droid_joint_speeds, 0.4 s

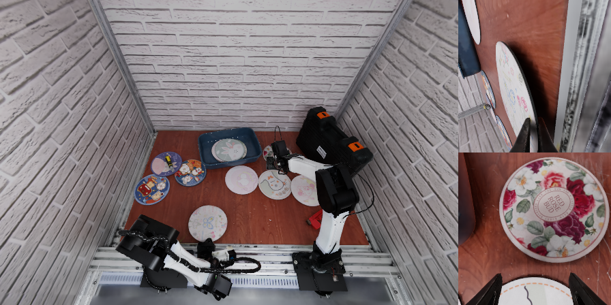R joints 18 112 74 -18 13 16, 466 -190 56, 56 -5 -83, -3 -100 4, 70. L joints -111 91 31 -52 -47 -30, 67 144 30, 77 -3 -64, -64 0 -77, 9. Camera -127 59 886, 63 1 -78, 2 -100 1

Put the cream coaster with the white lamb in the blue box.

[0.01, 0.09, -0.04, 0.09, 0.02, -0.02, 0.27, 0.02, -0.15, 0.27, -0.82, -0.49, -0.26, 1.00]
